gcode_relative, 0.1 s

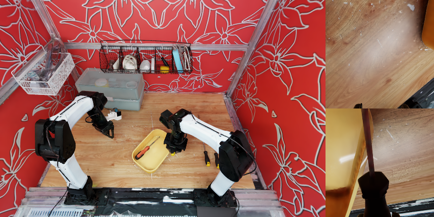R 191 -107 121, -13 8 -99, -31 -95 -4, 23. L 272 234 135, -21 -27 -94, -55 -76 34, 35. Camera -158 -47 850, 66 0 -75, 1 -100 1

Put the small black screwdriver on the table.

T1 G91 G1 X-0.4 Y-9.2 Z-0.6 A0.0 B0.0 C1.4 S0.0
T2 G91 G1 X0.0 Y0.0 Z0.0 A0.0 B0.0 C0.0 S35.0
